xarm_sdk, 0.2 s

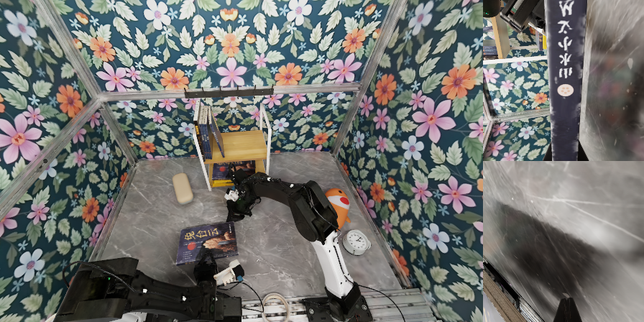R 312 42 51, -25 58 -78, 17 -76 -62, 0. L 163 109 104, 97 2 -26, -26 -4 -96, 12. Camera -99 0 821, 70 -3 -71, -6 -100 -2
right.set_servo_cartesian([312.3, 42.0, 50.9, -141.4, 5.3, 16.8])
right.set_gripper_position(0)
left.set_servo_cartesian([163.3, 109.3, 104.5, -105.1, -2.2, -88.2])
left.set_gripper_position(105)

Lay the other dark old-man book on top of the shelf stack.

right.set_servo_cartesian([321.4, 45.9, 84.2, -138.6, 1.1, 16.4])
left.set_servo_cartesian([164.2, 110.7, 108.9, -104.2, -0.7, -88.2])
left.set_gripper_position(0)
